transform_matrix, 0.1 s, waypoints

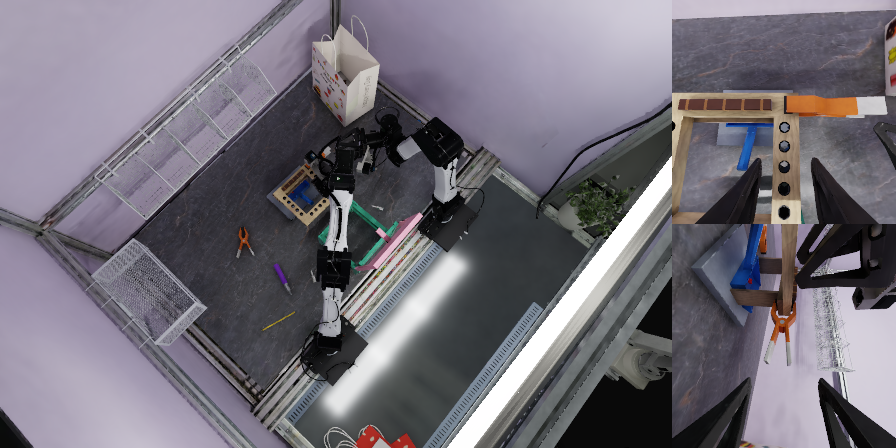R 414 -214 125, 63 78 -7, 2 8 100, 66. L 380 -75 141, 58 -1 -81, -3 -100 -1, 48. Camera -11 290 1498, 18 -20 -96, -74 -67 0
right matrix: -0.780 0.019 0.625 0.414 0.625 0.076 0.777 -0.214 -0.033 0.997 -0.071 0.125; gripper: 0.066
left matrix: 0.814 -0.035 0.580 0.380 -0.033 -0.999 -0.013 -0.075 0.580 -0.009 -0.814 0.141; gripper: 0.048

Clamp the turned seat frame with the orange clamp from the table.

right matrix: -0.786 0.035 0.617 0.411 0.618 0.073 0.783 -0.213 -0.018 0.997 -0.079 0.119
left matrix: 0.824 -0.036 0.566 0.368 -0.034 -0.999 -0.015 -0.046 0.566 -0.007 -0.824 0.181
